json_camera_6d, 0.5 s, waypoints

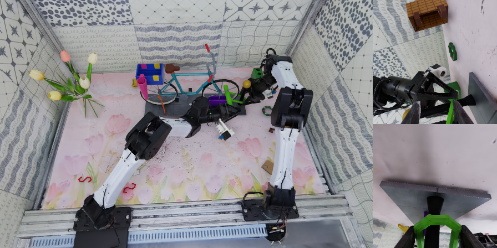R 270 -121 1005, -51 44 74, 12 89 -44, 48. L 219 -52 937, 97 -15 20, -14 32 94, 35. Camera 858, -1 -51 -86
{"right": {"position": [0.270, -0.121, 1.005], "rotation": [0.850, 0.141, 0.508, 0.117, 0.889, -0.442], "gripper": 0.048}, "left": {"position": [0.219, -0.052, 0.937], "rotation": [0.200, 0.936, -0.291, -0.142, 0.321, 0.936], "gripper": 0.035}}

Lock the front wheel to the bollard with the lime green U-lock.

{"right": {"position": [0.294, -0.121, 1.021], "rotation": [0.876, 0.142, 0.460, 0.080, 0.899, -0.431], "gripper": 0.004}, "left": {"position": [0.219, -0.051, 0.939], "rotation": [0.206, 0.934, -0.293, -0.142, 0.325, 0.935], "gripper": 0.036}}
